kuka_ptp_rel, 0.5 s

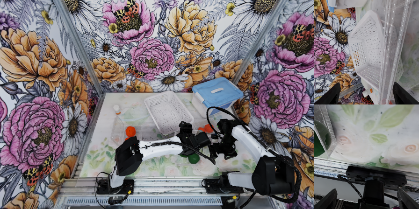R joints 2 77 52 -85 -7 -6, 125 -281 110, -33 10 -94, 8 -99 -14, 87. L joints -71 112 91 -42 -55 33, 271 -78 192, 86 1 -50, -50 2 -86, 79. Camera -120 74 891, 64 0 -77, 0 -100 0

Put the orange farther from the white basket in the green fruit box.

R: PTP_REL {A1 5.91, A2 -1.58, A3 -2.47, A4 -0.17, A5 0.73, A6 0.80}
R: GRIP(81.6)
L: PTP_REL {A1 -3.27, A2 -2.39, A3 3.46, A4 -10.90, A5 -0.79, A6 -5.67}
L: GRIP(79.1)
